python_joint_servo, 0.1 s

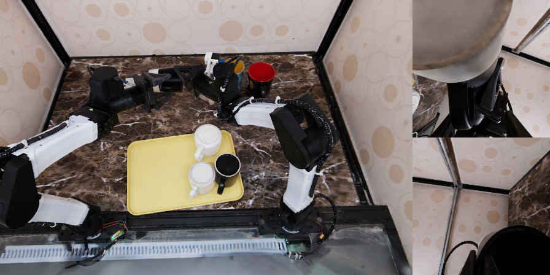R joints 33 105 60 44 -17 81, 426 30 237, 64 77 -1, 10 -10 -99, 10. L joints -23 79 48 17 33 -99, 354 61 245, 55 -81 -21, 36 0 93, 53. Camera -167 -45 821, 51 -1 -86, -3 -100 -1
right.servo_j([0.574, 1.829, 1.049, 0.773, -0.298, 1.421])
right.gripper.move(0.010)
left.servo_j([-0.394, 1.387, 0.839, 0.293, 0.570, -1.732])
left.gripper.move(0.053)

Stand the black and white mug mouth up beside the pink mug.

right.servo_j([0.533, 1.808, 1.107, 0.690, -0.364, 1.293])
right.gripper.move(0.000)
left.servo_j([-0.325, 1.258, 0.769, 0.024, 0.564, -1.632])
